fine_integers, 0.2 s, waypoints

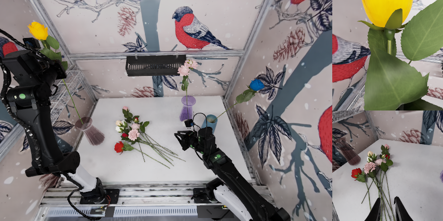R 251 -124 229, 65 68 -33, 63 -73 -26, 23. L 401 402 569, 94 33 -13, 32 -95 -7, 0. Camera -120 -74 871, 64 1 -77, -1 -100 -2
25095,-12401,22899,-20887,-5634,-13107,2311,40131,40205,56871,-21627,-2875,-18729,0

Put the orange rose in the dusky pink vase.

25084,-12410,22864,-20967,-5619,-13067,2360,39069,40049,59850,-20462,-2609,-19702,0
